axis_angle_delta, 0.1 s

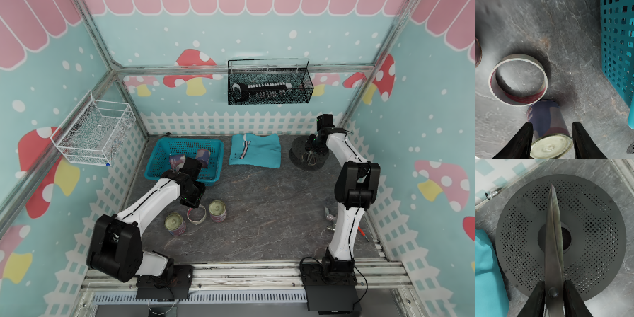R 535 -346 130, 48 -10 -87, -47 -87 -15, 16. L 270 197 109, 21 -14 -97, 91 -33 25, 42. Camera -118 42 881, 62 -1 -79, -1 -100 1

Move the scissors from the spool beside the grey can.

right position: -0.7 2.9 4.7; rotation: 0.64 -0.77 0.02 12.8; gripper: 0.0
left position: -0.4 -0.7 0.6; rotation: -0.58 -0.75 -0.31 6.5; gripper: 4.2
